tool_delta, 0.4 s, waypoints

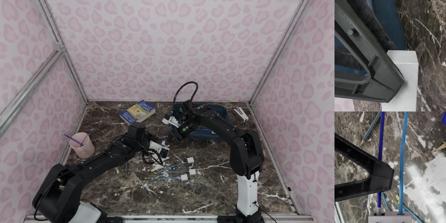R 26 740 457, -71 66 -24, 42 67 60, 24. L -25 744 469, 60 59 54, -27 79 -56, 1. Camera 890, 2 75 66, 100 -3 0

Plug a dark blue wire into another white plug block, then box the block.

R498501501500499501488 L494503500500497499499
